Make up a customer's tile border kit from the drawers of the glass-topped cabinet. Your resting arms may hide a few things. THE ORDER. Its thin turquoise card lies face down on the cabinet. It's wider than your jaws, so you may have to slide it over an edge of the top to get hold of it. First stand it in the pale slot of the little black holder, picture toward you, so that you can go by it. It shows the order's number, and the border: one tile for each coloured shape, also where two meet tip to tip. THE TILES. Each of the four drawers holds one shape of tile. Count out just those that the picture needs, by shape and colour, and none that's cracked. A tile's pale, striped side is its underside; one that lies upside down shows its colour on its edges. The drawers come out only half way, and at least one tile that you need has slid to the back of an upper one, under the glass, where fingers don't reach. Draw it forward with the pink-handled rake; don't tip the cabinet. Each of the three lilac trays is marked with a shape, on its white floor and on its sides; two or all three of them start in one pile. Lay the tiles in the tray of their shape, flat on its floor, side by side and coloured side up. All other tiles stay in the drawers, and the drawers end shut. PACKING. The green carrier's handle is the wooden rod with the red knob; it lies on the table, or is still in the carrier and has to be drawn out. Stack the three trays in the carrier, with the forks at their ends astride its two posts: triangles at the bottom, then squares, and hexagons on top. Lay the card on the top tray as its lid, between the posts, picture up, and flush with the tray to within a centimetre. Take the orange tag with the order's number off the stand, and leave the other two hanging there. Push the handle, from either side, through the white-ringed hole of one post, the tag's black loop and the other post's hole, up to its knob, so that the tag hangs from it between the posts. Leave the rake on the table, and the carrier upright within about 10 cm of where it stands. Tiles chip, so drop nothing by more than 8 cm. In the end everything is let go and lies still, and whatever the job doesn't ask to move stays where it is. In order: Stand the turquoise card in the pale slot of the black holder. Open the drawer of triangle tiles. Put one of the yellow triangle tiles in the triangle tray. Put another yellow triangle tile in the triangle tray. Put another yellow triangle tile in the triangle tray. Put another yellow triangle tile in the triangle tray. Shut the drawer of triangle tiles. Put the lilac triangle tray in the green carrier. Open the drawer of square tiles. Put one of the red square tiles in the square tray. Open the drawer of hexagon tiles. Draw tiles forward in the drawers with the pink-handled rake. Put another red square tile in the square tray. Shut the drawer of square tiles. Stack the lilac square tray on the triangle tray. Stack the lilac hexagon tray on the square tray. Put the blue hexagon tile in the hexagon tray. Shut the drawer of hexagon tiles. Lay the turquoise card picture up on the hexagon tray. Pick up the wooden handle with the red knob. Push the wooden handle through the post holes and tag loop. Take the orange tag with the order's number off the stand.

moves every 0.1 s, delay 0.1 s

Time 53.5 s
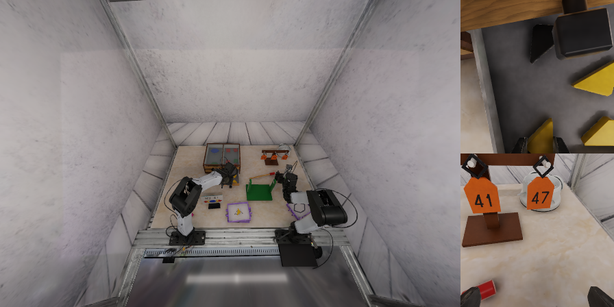C549 R600703378525537589597493476089 L494715367509592539598498481020

L497502497499500501491
L498502497499500501491
L498502498
L498502498
L498502498
L499502498
L499502498
L499502498
L498502498
L498502498
L498495497
L498489496
L500477489501501500490
L502465483502501499490
L510453467504503497490
L520446451506506495490
